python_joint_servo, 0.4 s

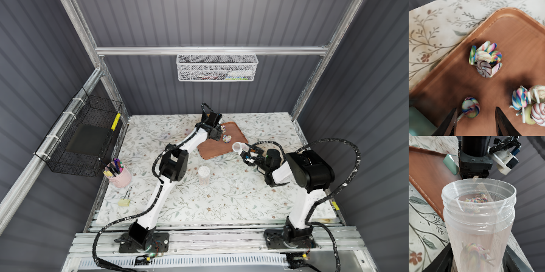R joints 8 112 30 67 -26 -54, 420 -172 80, 81 55 -21, 51 -47 72, 54. L joints -31 151 134 -35 -1 -4, 563 -26 42, 54 -28 -79, -46 -89 0, 42. Camera -123 55 876, 63 -1 -78, -2 -100 0
right.servo_j([0.137, 1.954, 0.531, 1.176, -0.457, -0.945])
right.gripper.move(0.054)
left.servo_j([-0.534, 2.642, 2.346, -0.616, -0.017, -0.061])
left.gripper.move(0.042)

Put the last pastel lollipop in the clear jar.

right.gripper.move(0.040)
left.servo_j([-0.528, 2.651, 2.306, -0.566, -0.009, -0.058])
